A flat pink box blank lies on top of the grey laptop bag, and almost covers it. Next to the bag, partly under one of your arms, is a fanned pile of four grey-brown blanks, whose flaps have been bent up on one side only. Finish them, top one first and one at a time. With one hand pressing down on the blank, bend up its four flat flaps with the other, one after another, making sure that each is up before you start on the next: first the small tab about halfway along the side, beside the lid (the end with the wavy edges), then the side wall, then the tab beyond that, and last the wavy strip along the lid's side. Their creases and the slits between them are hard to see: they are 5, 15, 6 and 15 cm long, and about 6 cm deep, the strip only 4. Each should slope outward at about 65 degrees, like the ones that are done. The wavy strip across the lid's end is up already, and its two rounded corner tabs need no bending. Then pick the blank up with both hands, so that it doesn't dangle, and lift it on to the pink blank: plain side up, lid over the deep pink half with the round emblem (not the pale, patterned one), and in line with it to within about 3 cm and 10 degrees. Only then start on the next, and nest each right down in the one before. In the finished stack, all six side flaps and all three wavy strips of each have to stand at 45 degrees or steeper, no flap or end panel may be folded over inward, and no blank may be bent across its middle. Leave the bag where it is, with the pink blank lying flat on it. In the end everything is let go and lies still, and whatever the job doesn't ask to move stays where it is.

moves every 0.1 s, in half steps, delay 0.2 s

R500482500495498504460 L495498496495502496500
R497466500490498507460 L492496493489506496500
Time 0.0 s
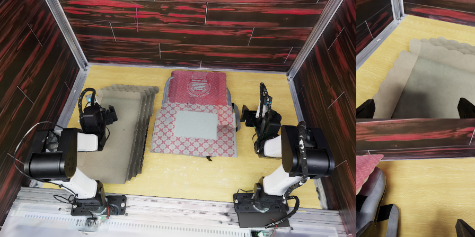C557 R583697394503528596600507495081 L412701394474543587596498530090

R496446501489496511460 L491492492485508494500
R495438504487496513460 L486478495487510493500
R486456498479494516460 L487476493484512492500
R476474491472494516477 L487482487478516491500
R452482486469494519500 L487486483471520489500
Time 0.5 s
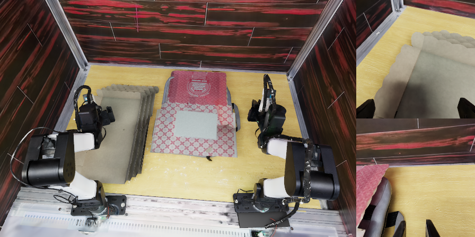C557 R582685395500530596599510497004 L410701393478551583596497527090

R435482484472494519500 L486488478465522487500
R418490482475496517500 L488490474463524485500
R421498482478500514500 L491494469462526484500
R442502487484506509500 L500502467467524487500
R444498490488508507500 L501502469469522486500
